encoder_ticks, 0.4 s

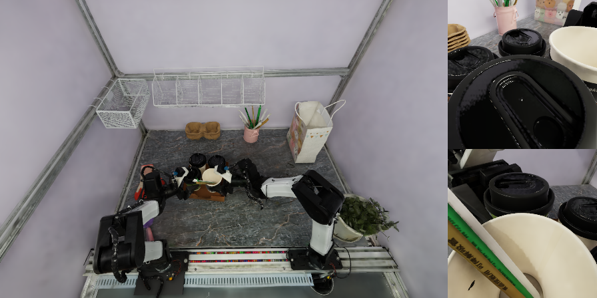R joints 42 110 56 32 -35 -15, 303 102 117, 18 93 -31, 98 -18 3, 77. L joints 8 77 21 22 53 30, 312 210 109, 61 -73 -33, -77 -63 -2, 76. Camera -117 50 866, 63 1 -77, -1 -100 -2
2531,3301,2680,2414,1649,1875,77,2139,2919,2292,2295,2647,2392,76

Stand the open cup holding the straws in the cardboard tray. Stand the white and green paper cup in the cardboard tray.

2529,3362,2649,2475,1646,1879,75,2139,3025,2249,2423,2643,2392,75
